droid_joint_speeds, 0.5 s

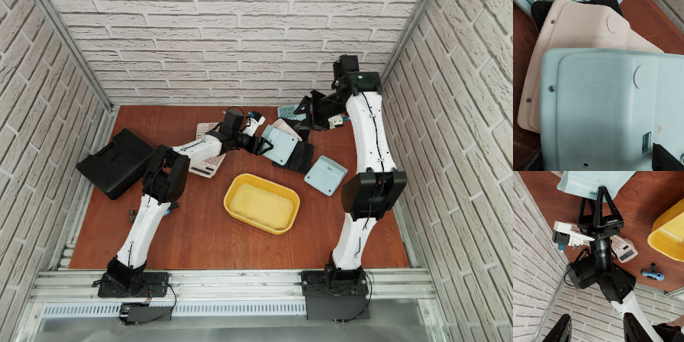R joints 2 112 126 -83 -37 94, 417 -189 290, 26 61 -75, -95 2 -31, 44. L joints -30 147 113 -7 32 -8, 508 -100 43, 28 -78 -56, -68 -57 46, 78. Camera -122 -48 911, 50 -2 -86, -1 -100 2

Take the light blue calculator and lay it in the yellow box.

[0.03, -0.02, -0.10, 0.11, 0.02, 0.07, 0.53, 0.04, -0.12, 0.05, -0.17, -0.01, 0.06, 0.36]
